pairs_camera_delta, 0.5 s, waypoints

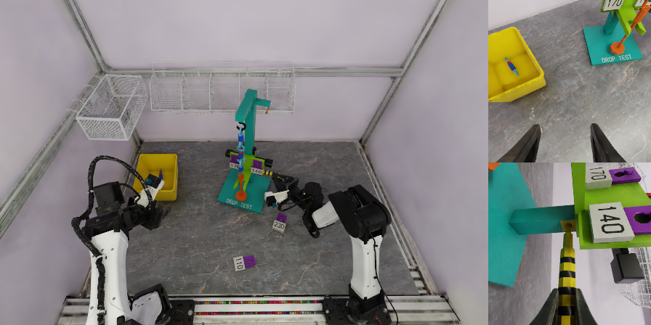R 127 61 954, -64 -56 52, 4 -71 -70, 17. L -269 141 752, 29 -5 95, 90 35 -26, 53. Camera 877, 1 -63 -77

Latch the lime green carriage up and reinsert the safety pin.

R: position x=-17 y=-3 z=+4 rotation rx=-0.5 ry=-0.2 rz=-0.3 grip=-14 | L: position x=+0 y=+0 z=+0 rotation rx=-0.1 ry=+0.0 rz=+0.1 grip=-1
